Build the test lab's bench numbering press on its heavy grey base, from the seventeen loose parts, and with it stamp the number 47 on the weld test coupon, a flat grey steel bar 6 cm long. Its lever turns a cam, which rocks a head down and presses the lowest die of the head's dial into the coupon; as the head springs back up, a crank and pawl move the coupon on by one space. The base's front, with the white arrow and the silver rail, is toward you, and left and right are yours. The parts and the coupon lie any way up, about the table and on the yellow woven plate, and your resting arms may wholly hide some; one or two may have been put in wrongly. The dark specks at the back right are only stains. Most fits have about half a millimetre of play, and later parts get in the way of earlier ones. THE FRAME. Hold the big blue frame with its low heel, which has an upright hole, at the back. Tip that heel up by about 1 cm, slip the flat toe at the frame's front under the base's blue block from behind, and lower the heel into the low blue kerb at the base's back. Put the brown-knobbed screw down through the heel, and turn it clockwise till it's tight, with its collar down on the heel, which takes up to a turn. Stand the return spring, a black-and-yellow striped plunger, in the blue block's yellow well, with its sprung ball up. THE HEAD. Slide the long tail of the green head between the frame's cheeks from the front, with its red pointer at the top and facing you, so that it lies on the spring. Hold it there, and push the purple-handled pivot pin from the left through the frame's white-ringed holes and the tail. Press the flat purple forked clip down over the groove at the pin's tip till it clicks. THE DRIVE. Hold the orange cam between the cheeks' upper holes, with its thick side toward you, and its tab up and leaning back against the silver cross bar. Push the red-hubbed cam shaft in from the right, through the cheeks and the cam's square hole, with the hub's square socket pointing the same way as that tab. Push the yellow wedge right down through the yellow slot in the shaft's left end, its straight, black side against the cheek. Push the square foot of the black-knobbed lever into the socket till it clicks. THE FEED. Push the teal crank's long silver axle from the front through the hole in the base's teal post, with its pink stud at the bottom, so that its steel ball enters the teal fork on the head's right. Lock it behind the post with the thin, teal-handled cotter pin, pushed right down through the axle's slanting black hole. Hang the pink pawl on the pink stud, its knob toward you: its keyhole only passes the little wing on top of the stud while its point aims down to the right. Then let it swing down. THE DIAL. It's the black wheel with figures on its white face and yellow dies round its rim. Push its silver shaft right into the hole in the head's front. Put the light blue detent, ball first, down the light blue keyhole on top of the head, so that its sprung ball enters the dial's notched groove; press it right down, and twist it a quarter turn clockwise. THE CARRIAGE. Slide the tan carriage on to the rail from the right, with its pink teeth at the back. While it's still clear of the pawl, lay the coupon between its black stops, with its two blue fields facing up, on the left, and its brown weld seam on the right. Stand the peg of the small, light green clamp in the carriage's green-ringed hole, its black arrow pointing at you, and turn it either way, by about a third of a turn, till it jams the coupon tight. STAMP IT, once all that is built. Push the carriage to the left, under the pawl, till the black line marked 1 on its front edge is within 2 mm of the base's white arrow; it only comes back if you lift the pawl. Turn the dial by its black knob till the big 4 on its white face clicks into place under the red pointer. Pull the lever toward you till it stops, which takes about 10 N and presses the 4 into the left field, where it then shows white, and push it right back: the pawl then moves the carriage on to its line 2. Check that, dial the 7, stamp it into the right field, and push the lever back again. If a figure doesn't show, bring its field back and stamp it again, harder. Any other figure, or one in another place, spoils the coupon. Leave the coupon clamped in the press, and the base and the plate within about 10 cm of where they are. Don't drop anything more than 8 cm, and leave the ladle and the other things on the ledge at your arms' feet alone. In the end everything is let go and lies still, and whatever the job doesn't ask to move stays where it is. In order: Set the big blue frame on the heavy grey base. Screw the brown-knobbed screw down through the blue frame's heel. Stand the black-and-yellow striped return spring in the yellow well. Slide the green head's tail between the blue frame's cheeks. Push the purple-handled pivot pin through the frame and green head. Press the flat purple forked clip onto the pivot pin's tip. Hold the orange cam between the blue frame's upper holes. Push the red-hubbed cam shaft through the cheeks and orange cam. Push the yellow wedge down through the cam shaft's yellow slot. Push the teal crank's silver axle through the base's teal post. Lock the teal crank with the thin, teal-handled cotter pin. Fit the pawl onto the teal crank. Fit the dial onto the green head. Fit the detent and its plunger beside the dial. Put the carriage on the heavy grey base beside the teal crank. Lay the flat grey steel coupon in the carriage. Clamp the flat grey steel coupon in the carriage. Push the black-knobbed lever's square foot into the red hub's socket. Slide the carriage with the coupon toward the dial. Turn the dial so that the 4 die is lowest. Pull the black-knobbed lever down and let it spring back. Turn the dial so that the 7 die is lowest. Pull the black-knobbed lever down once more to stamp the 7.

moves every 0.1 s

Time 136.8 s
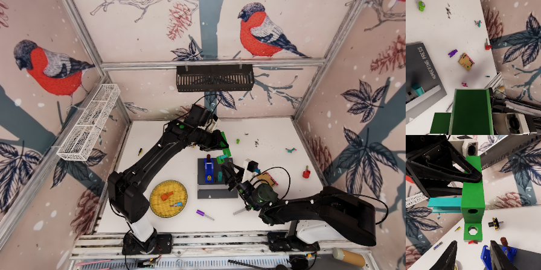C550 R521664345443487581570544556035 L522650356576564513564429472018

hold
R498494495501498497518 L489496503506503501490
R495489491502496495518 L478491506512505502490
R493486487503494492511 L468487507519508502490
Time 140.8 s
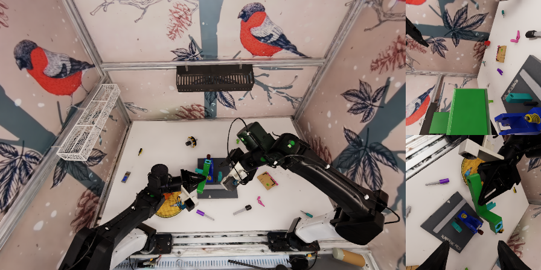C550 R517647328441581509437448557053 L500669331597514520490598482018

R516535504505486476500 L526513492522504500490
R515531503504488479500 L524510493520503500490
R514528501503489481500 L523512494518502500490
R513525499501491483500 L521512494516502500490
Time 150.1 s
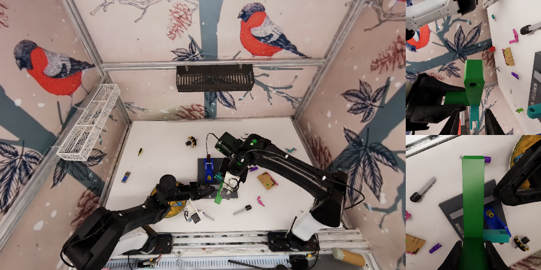C550 R520670331478597502410478537024 L509674322599508512489596526028

L498503499
L499503499
hold
hold
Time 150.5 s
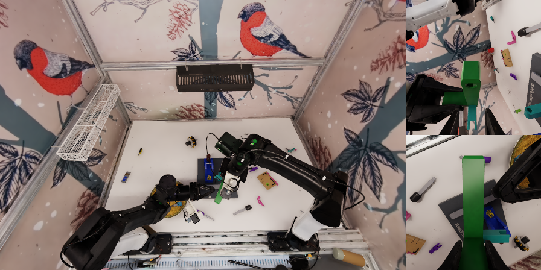C550 R520670331478597502410478537024 L509675321599509511488596525028

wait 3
L496502502496498503500
L492505503491497505500
L488507504486496507500
L488509505483496508500
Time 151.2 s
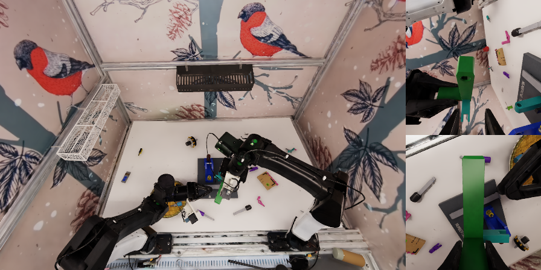C550 R520670331477597502410478537024 L505677322598514514483597518028

L488512505480495510500
L488512504478495510500
L487515502476495511500
L487518501474494512500
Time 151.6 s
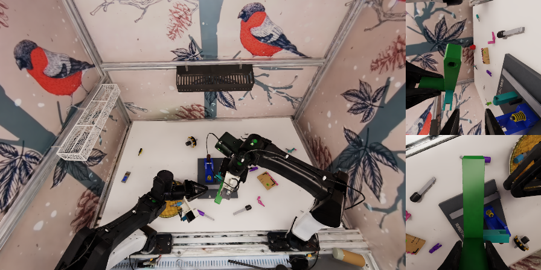C550 R520670331477597502410478537024 L501680324595525517474597501028

L487521499472494512500
L487522497472494512500
L486523497473493512500
L487524497473493512500
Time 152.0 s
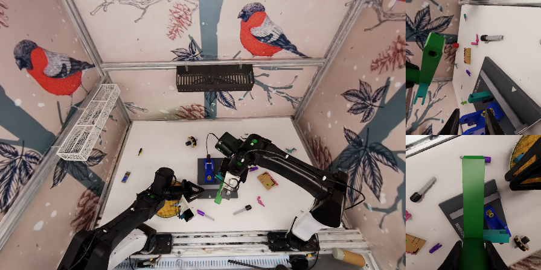C550 R520670331478597502410478537024 L497688324590541513463589474028

L488526496472493513500
L488526496473492513500
L489525496473492514500
L489525495474491514500
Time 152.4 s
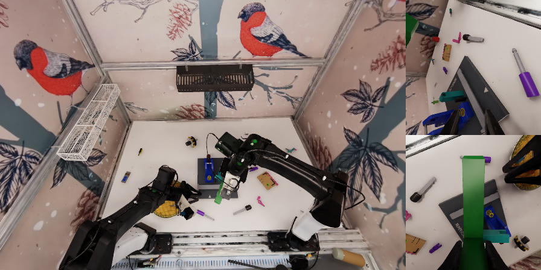C550 R520670331478597502410478537024 L494695322584553507456576453028

L489524495474491514500
L489523494474491514500
L490521493474491514500
L491520493474491514500
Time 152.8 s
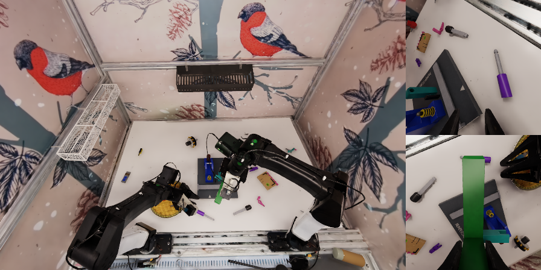C550 R520670331478597502410478537024 L490704320576565497452553431028

L494513495481493510500
L495512493481493510500
L495510493481494510500
L496509494483495510500
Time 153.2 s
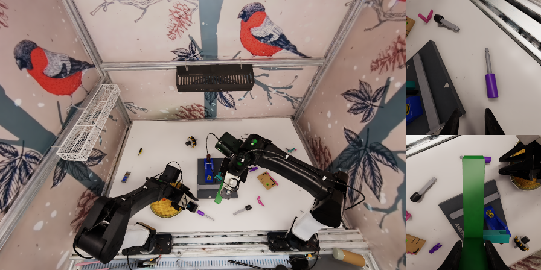C550 R520670331478597502410478537024 L489708319570570490452536420028

L496508493483495510500
L497507491483495510500
L497507491482495510500
L497506489479494511500
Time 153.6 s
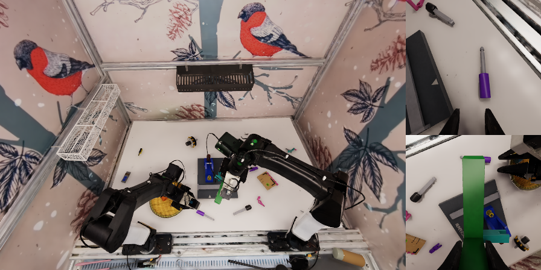C550 R520670331478597502410478537024 L488710317566574483454521413028

L497506488477494512500
L497504489481495511500
L497502490487497508500
L497500491491498506500
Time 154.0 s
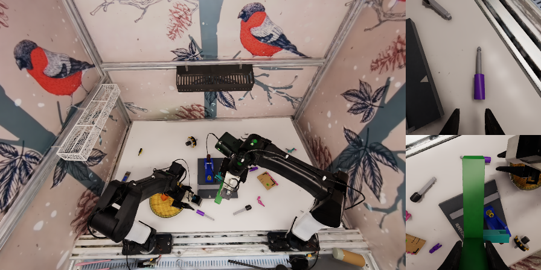C550 R520670331478597502410478537024 L488712316562575476458506410028

L498500493494500504500
L499500495495500504500
L499500496496500503500
L499500496497500503500
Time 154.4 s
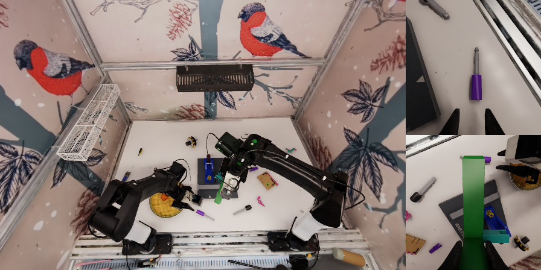C550 R520670331478597502410478537024 L487711315560576474458502409028

L499501497498500502500
L499501498
hold
hold
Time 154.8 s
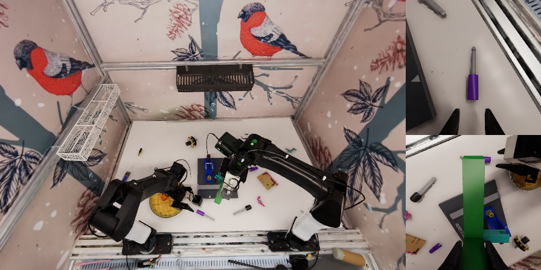C550 R520670331478597502410478537024 L487712314559576473458500409028

hold
L503503499500500499500
L505506498499501498500
L508508496
L509509496499501496500
L510509495500500495500
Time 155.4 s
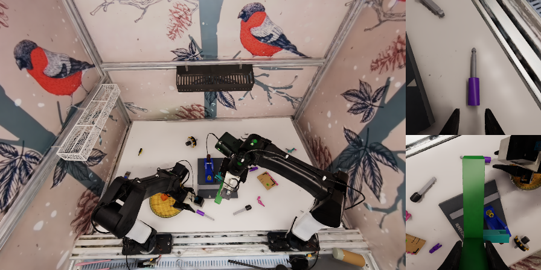C550 R520670331478597502410478537024 L489713314558576472457499410028

L509510493499500495500
L510509492498500495500
L510507494499500495500
L510506495499500495500
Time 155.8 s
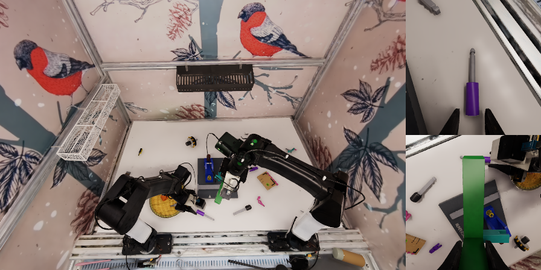C550 R520670331478597502410478537024 L490717313558576471457499410028

L509505494499500495500
L509505494498500495500
L509506493498499496500
L509506493498499496500
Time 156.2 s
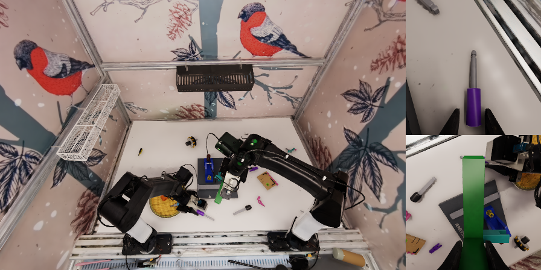C550 R520670331478597502410478537024 L492719312559576471457499410028

L509506492499500496500
L508504494499500496500
L506502495499500496500
L503501496499499496500
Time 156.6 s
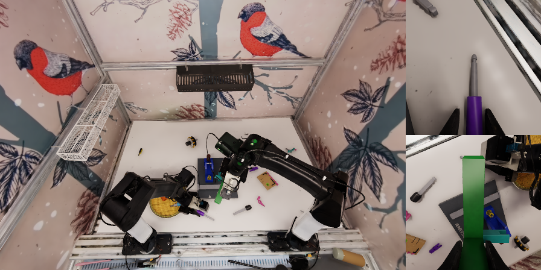C550 R520670331478597502410478537024 L494720312559575471457500410028

L502501495498500497500
L501501495498500497500
L500501495
L500501496
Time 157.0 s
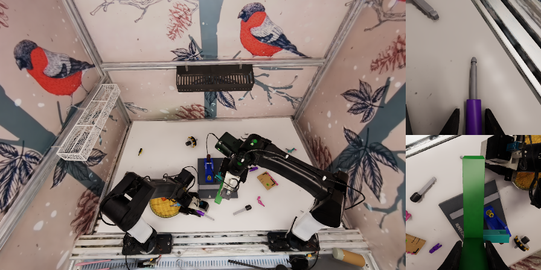C550 R520670331478597502410478537024 L495720311561573471457500410028

L499501497
L499501498
L499501499
L499501499
L499501499
L498501499
L498501499
L499501500
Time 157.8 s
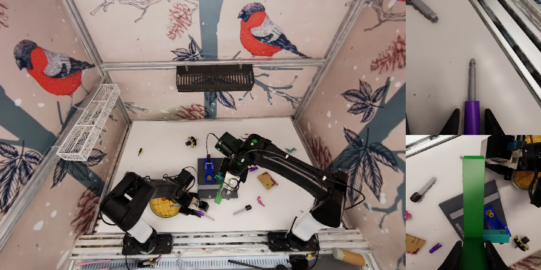C550 R520670331478597502410478537024 L495720310562573471457500410028

L499501500500500501472
L499501500501500500472
L499501500501500501486
L499501501501500501486
L499501501501500501486
L499493501
L498484501
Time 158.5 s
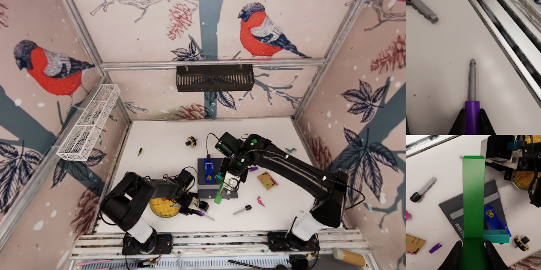C550 R520670331478597502410478537024 L495720310562573470457499410015

L498477501
L500470504
L504473507503500498490
L505481508503500498490
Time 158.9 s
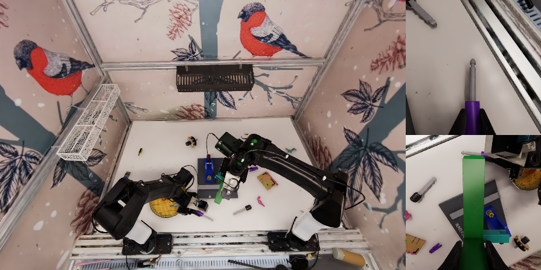C550 R520670331478597502410478537024 L493715309560573469457497410015

L504488506503501498490
L505489507503500497490
L506489509504500497490
L507489510505500496490
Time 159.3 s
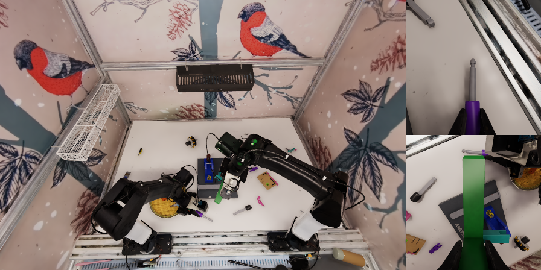C550 R520670331478597502410478537024 L493715308560574468457496410015

L506490509505501497490
L505492507504500497490
L503496503
hold
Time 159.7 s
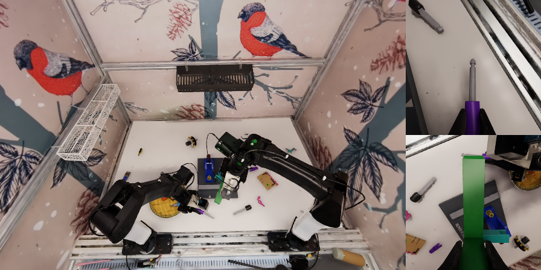C550 R520670331478597502410478537024 L494712310562573471457500410015

hold
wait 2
L489496509500494498490
L478492518500489497490
L474490520499487496490
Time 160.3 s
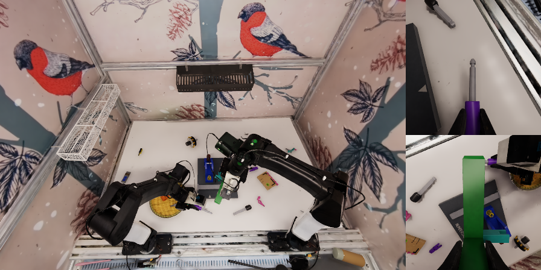C550 R520670331478597502410478537024 L491711316565573479466503406016

L473488516498488495490
L474485514497489494490
L473482516497489493490
R499501500499505500490 L475477519498489492490
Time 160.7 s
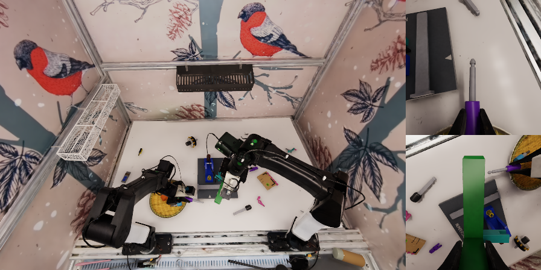C550 R520670331478597502410478537024 L480707324569571490482503402016

R499501500499510501490 L477473522499489491490
R498501499498515502490 L478471522499489490490
R498501500499512502490 L487478513498494492490
R496498501500513503490 L488478512498493492490
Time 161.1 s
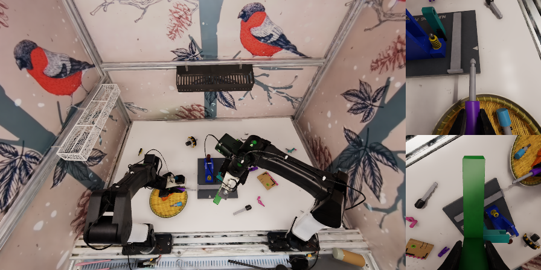C550 R521671330478598502415480548024 L472701332573568501496506400016

R494498502501515503490 L486477514497492492490
R494498501501517503490 L481473521497488491490
R495498502501513503490 L487479515498492492490
R495499504502515503490 L489480514497491491490
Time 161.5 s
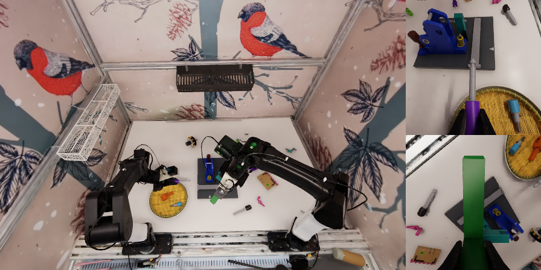C550 R520672329478597502421480558024 L466694339575565511507508401016

R494499504502517503490 L488479514495489490490
R494499504502518503490 L484475519496487490490
R493499504501521504490 L483470522497484489490
R492499504501524504490 L484468522496482487490
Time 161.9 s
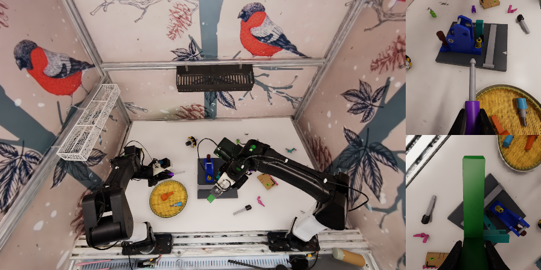C550 R520673329478597505433481572024 L459687345576561522522508403016

R493499504502520504490 L489475515495485488490
R491499504502521504490 L492473513497483488490
R491500504502524504490 L493470511498481488490
R490500504501527505490 L495474508500485490490
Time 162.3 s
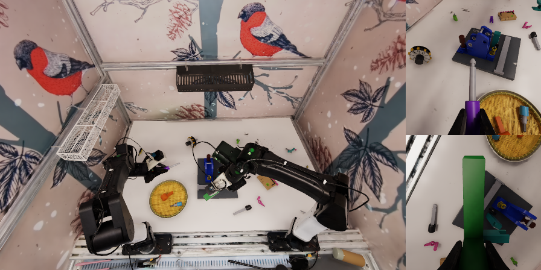C550 R519674328478597508447482583024 L455681349575557532538503407016

R490501503501529505490 L498484505499491492490
R489501504501530505490 L502496502498496493490
R488500504502531506490 L502500501498498494490
R488501505502531506490 L502500501499499495490
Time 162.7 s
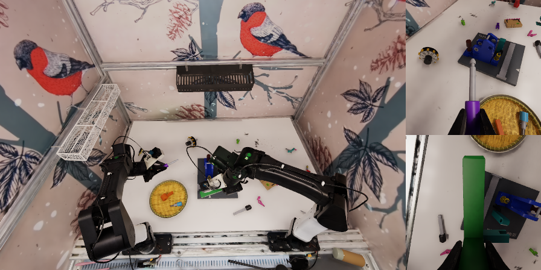C550 R517676326480597512474483595024 L454677350574555538545502411016

R488502505501531505490 L502499501499499495490
R488502505501531505490 L502500501500500496490
R487503505501531505490
R486506505501531505490
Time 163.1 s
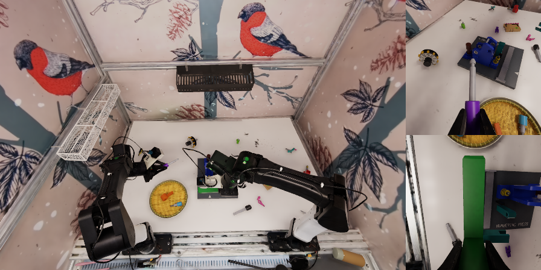C550 R516676325481597516502484599024 L455677350576552539545500411016

R485508506501531505490
R485510506501531504490
R485511506500532504490
R485511506500531504490
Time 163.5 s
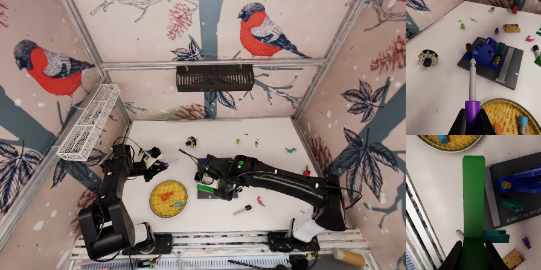C550 R515679323484597518530487595024 L455677350577551539545500411016

R485509507501531504490
R484508507501531504490
R483506507502531505490
R483504508502531505490
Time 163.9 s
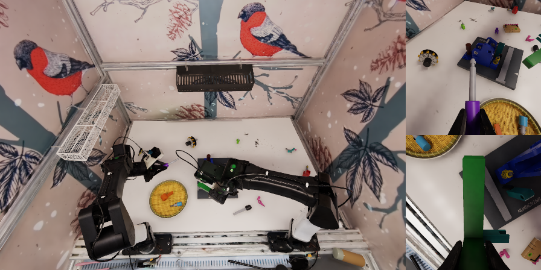C550 R513683322489598519555490583024 L455677350577551539545500411016

R483502508503531506490
R484502508502531505490
R485504508502531505490
R486504508502531504490
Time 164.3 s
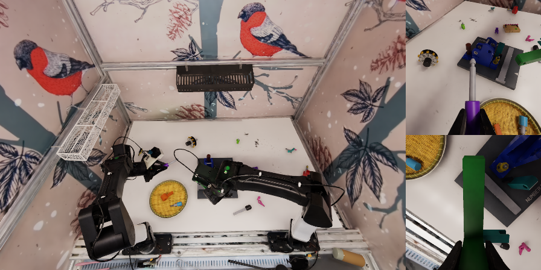C550 R511685321492598520577493564024 L455677350577551539545500411016

R488505508502531503490
R488504508502531503490
R489504509502530503490
R490505509502530503490
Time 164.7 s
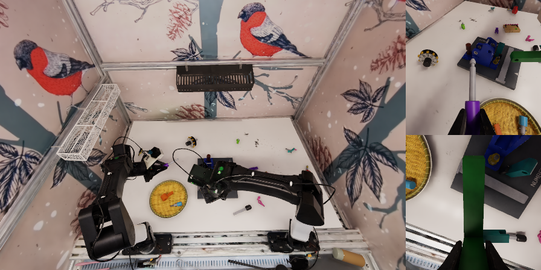C550 R509686321495598519590496543024 L455677350577551539545500411016

R491505509502530503490
R492505509502530502490
R492505510502530502490
R493507514502524501490
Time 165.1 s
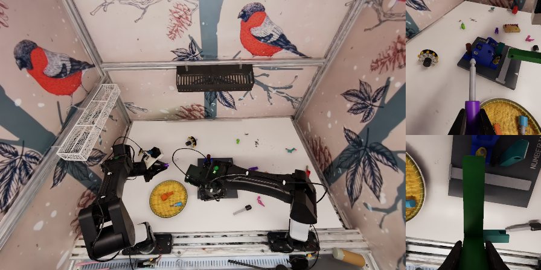C550 R507688321499598518599499516024 L455677350577551539545500411016

R494509518503518501490
R495508518503511501490
R495507519503507501490
R495506517503504500490
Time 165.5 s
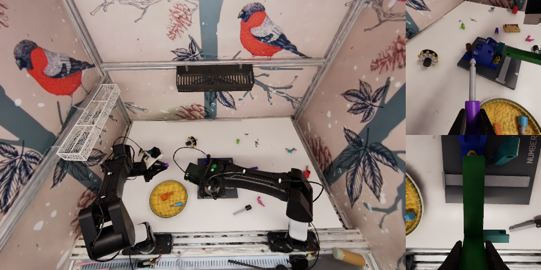C550 R507690324501598517600499502024 L455677350577551539545500411016

R494508516503502500490
R493508516504501500490
R492508517504501501490
R493508517504500500490
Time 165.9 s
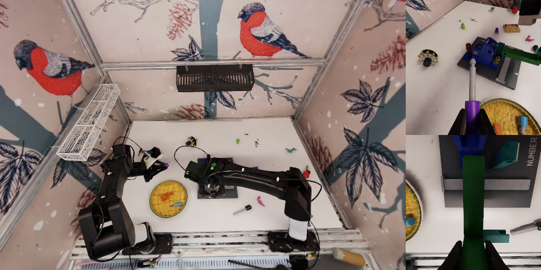C550 R507691326501598517600499499024 L455677350577551539545500411016

R493507515503500500490
R494506512503499499490
R494504510503499500490
R493503509504499500490
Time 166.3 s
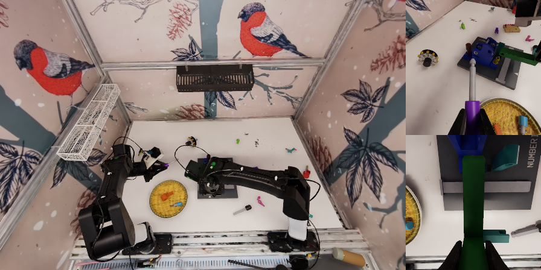C550 R507692327501598517600499498024 L455677350577551539545500411016

R493503509504499500490
R494503509503499500490
R495502509503499500490
R496500508503499500490
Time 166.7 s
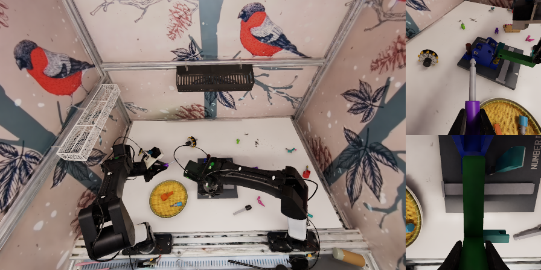C550 R506694327501598518600499499024 L455677350577551539545500411016

R498498506503499500490
R499498504
hold
hold
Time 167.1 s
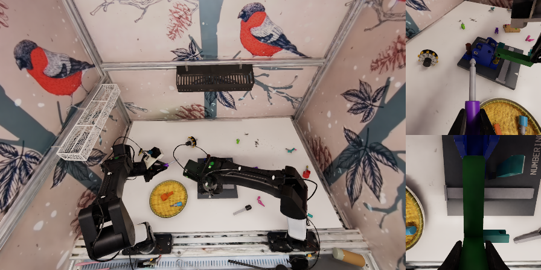C550 R506693329501598520600499500024 L455677350577551539545500411016

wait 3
R501501502
R502502505500501501490
R502502506
R502502504
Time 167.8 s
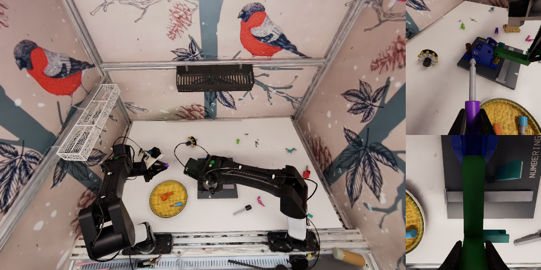C550 R506693331500598521600500499024 L455677350577551539545500411016

R502502500
R501502498
R502502497
R502502497
R502502497
R502502497
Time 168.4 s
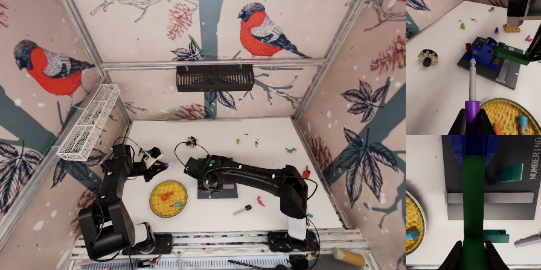C550 R506694331500598521600500499024 L455677350577551539545500411016

R502501497
R501500498
hold
hold
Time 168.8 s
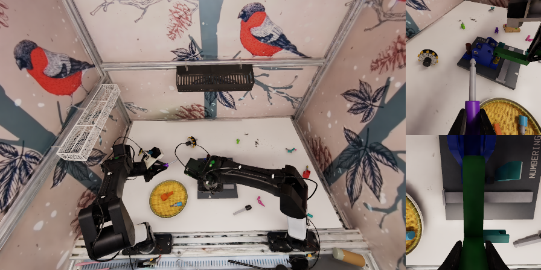C550 R506694331501598521600499499024 L455677350577552539545500411016

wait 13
R500498500501499501490
R500498500
R500498500
R499499501
